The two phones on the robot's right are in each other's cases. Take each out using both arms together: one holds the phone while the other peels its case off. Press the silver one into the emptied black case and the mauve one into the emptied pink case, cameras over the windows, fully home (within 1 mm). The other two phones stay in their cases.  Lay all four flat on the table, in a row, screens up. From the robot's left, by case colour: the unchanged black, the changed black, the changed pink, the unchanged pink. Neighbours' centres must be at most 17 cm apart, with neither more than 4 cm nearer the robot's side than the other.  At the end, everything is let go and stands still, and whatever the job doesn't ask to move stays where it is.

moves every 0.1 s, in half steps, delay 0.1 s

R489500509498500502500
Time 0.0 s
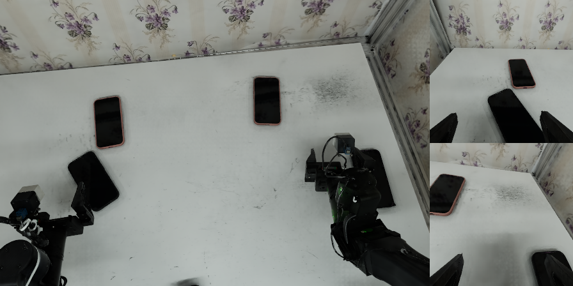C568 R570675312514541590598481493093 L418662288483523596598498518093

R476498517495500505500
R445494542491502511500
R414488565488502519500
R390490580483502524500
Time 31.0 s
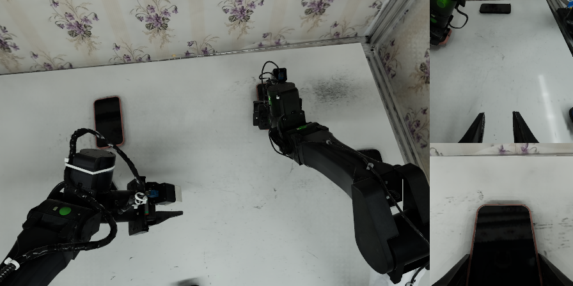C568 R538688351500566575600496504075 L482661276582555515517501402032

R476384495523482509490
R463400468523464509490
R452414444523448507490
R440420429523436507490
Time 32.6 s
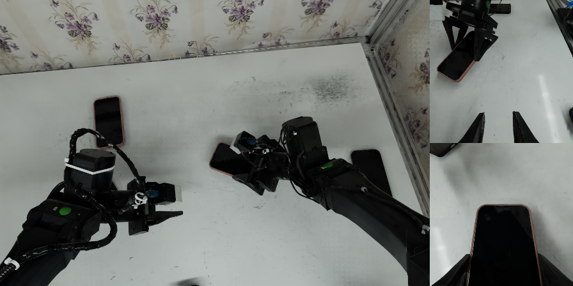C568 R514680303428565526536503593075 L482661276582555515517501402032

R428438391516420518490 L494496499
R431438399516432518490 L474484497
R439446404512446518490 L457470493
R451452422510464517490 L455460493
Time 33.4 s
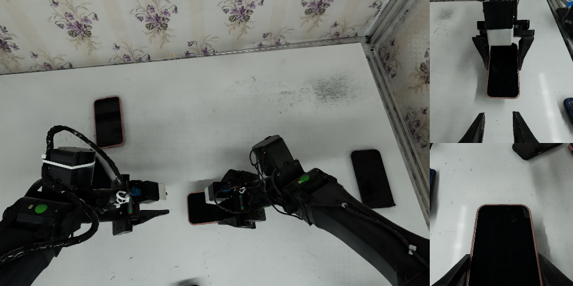C568 R502678280423564493492502600075 L476657276582555516518502402032

R483456490508494517490 L542524505
R483456490508494517490 L521532508
R483456490508494517490 L507538509494496501500
R483460490506494515490 L501532508494496503500
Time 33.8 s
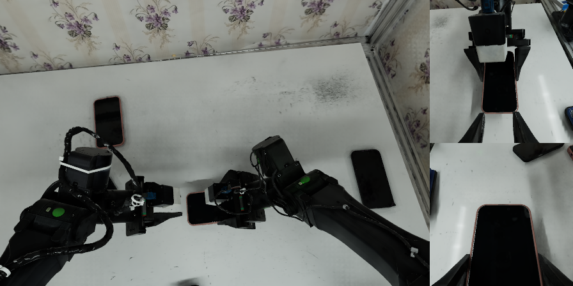C568 R502677280422562493491500600075 L482658275583553514515503401032

R487474494503496510490 L499526506496496504500
R492490497 L497522506496496504500
L495524505494496503500
L496522504494496503500
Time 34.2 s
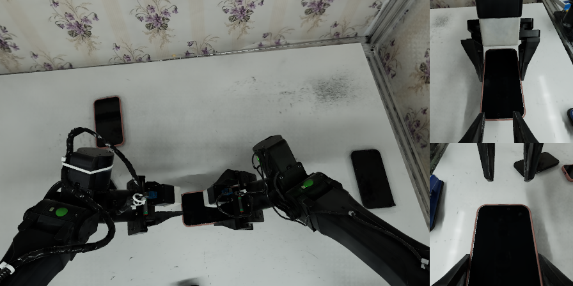C568 R499672279419558493489497599075 L482658276584553515515503401032

L496522504494496503500
L496520502496498504500
L498514502
L498508502
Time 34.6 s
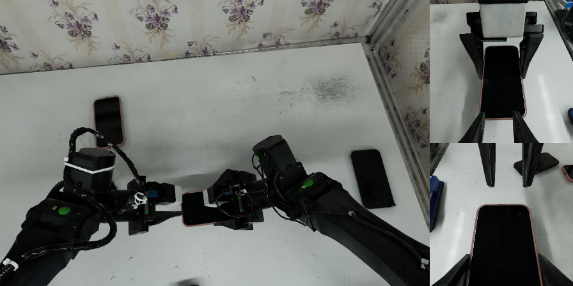C568 R499672279419558493489497599075 L482661276583554514516501401032

hold
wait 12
L502502498
L504506496
L506516497500500496500
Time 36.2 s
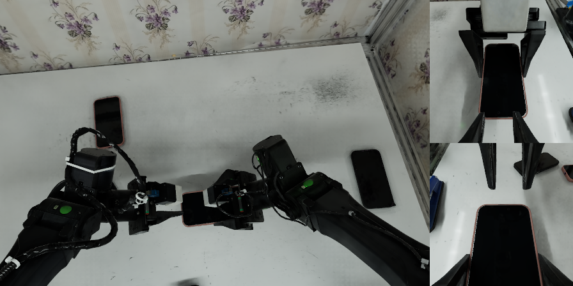C568 R499672279419558493489497599075 L482661276582555514516501401032

L508524497
L512528497501500494500
L516526500501500492500
L514522502501500492500
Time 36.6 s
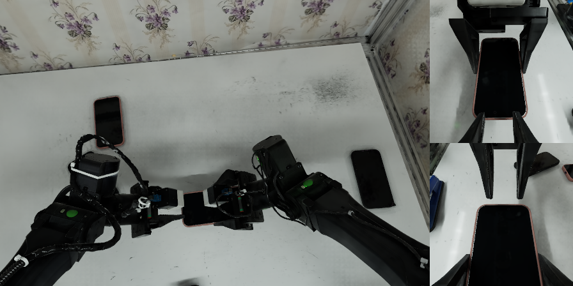C568 R499673279419558493489498599075 L482666275583554514516501401032

L512518503501500494500
L508518503501500494500
L504524502
R498492500 L500532500
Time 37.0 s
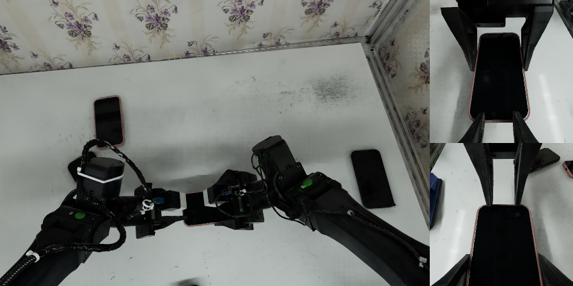C568 R500674279420560493490498600075 L483671275583553515516502401032

R496490498 L496536498
R494486499503496508490 L495538495
R492482499503496510490 L493534495
R490480499503496510490 L491536495494498503500
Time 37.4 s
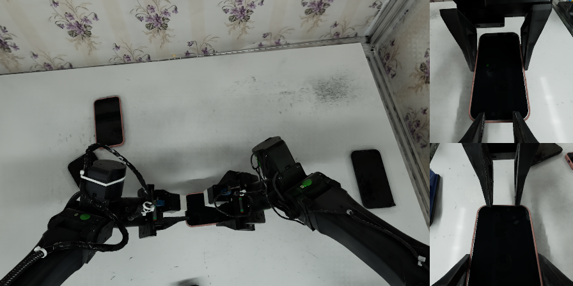C568 R501675279422562494491499600075 L484673275586549514515503401032

R490480499503496510490 L489540495493496505500
R490480499503496510490 L487544494493496507500
R490480499503496510490 L487550494493496509500
R488478501503496510490 L487546494493496509500
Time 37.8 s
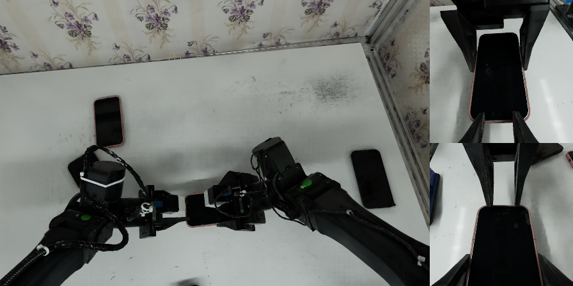C568 R501676279422562494491499600075 L484674275587547513514503401032

R488478501503496510490 L487548494493496511500
R492480501503496508490 L487544494493496511500
R492482499503496508490 L487544494492496513500
R492482499501496508490 L487544492492494513500
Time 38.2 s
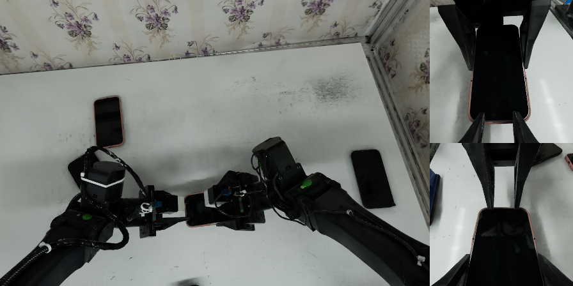C568 R501675279421561494491499600075 L484675275588546513513503401032

R492482499501496508490 L485544492492494513500
R492482499501496508490 L485544492490494513500
R492482499501496508490 L485544492490494515500
R490484497501496508490 L485544492490494515500
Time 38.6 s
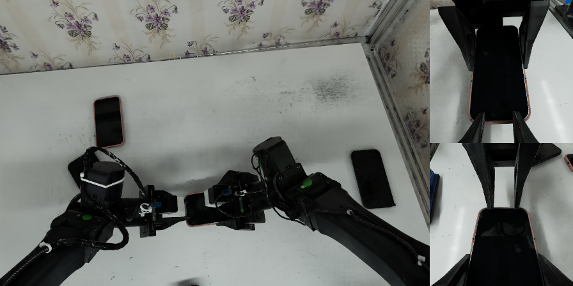C568 R501675279421561494491498600075 L484675276588545514513504401032

R492484497499496506490 L485544492490494515500
R492484497499496506490 L485544492490494515500
R493484495499496506490 L485544492488494515500
R493484495499496506490 L485544492488494515500
R493484495499498506490 L485544492490494515500
R493484495499498506490 L485544492490494515500
R493486495499496506490 L487540492490494515500
R493486495499496506490 L487538492490494515500
R493486495499498506490 L487528492490494515500
R493486495499498506490 L489518495490494515500
R493486495499498506490 L491508495490494515500
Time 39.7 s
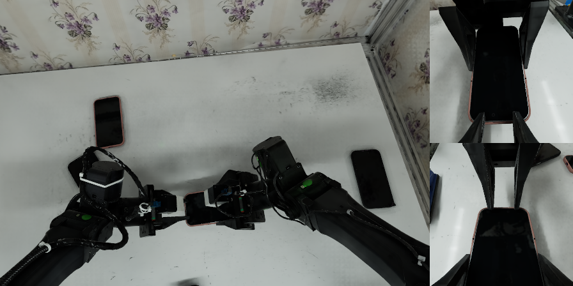C568 R501675280421561494491497600075 L484674276588545514513504401032

R493488495497498506490 L493498495490494515500
R495494495497498506490 L495492493490494515500
R495500493496498504490 L497488494490494515500
R497504492494498501490 L501482492490494513500
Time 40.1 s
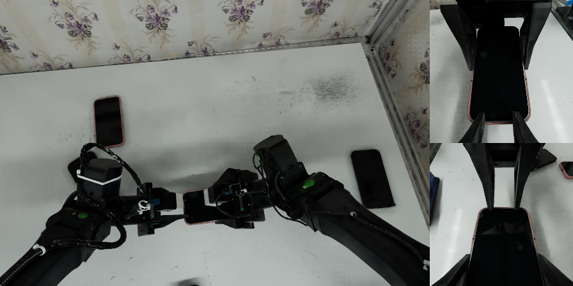C568 R500672280420559495490495599075 L484671276587547515514504401032

R501508492494498499490 L505476493493496511500
R505514493495500495490 L503474492493496509500
R509520493495500493490 L503474494493496509500
R513526495495502489490 L501480494491496507500
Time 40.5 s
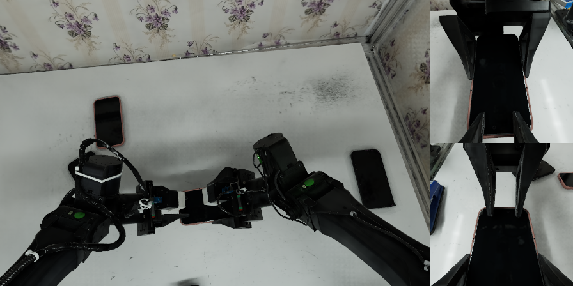C568 R498670280417555493488495599075 L485667276586548514514504401032

R514530498497504488490 L500482496493496507500
R516530500497504488490 L498486498495496505540
R516532500497504488490 L498488498495496505540
R516530500497506488490 L498488500498496504540
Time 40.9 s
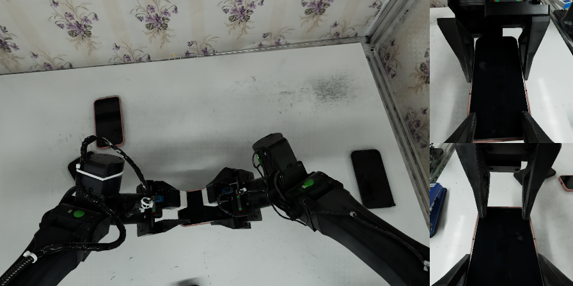C568 R498669279416554492488496599075 L485666275586550512514501401061

R514528500497504488490 L495486505500494504522
R513526495495502489490 L495486509502494504512
R511522493495502491490 L494484513504494502500
R511522493495502491490 L494486515506494503500
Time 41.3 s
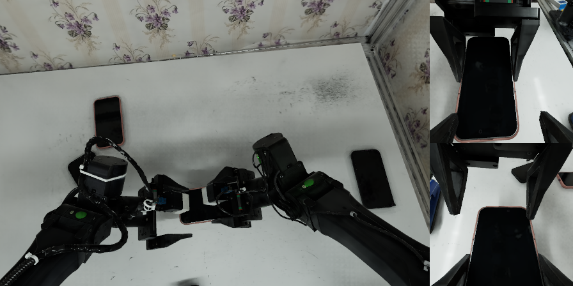C568 R498670280417556494489495599075 L486666273585551510513498401092

R511522493495502493490 L494488513506496503500
R509520495495502493490 L499490508
R506518497496502496490 L504490500
R506514501 L505494495
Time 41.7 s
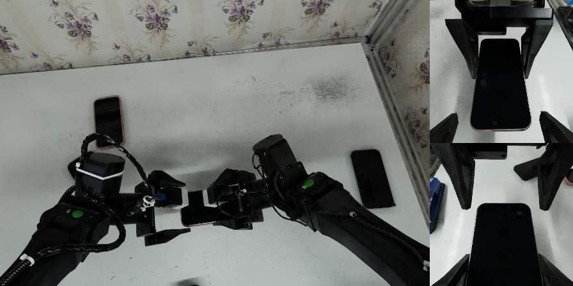C568 R499671279418557493489497599075 L484666276583554514517501401092

R504512502 L507496495
R502508504 L509500495
R501506506 L513506495
R501506506 L513506495
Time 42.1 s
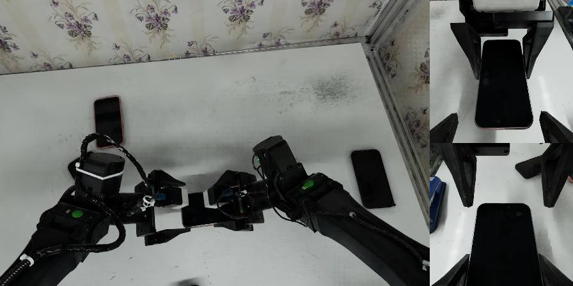C568 R499672278418557492489498599075 L484665276583553515517501401092

R501504506 L513512495
R501502506 L515520494
R500500504 L517524492
R500498504 L515528490494502497500
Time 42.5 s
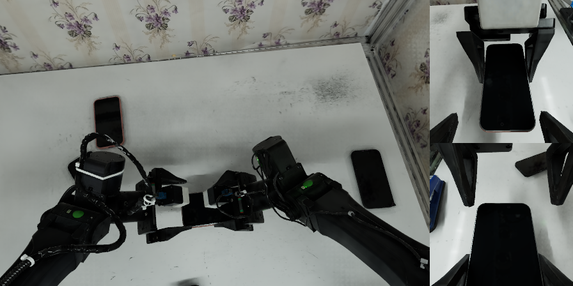C568 R499673278419558492489498599075 L485664277584552516517504401092

L511532489492502499500
L506536487490502499500
L506534487490502501500
L504536484490502501500
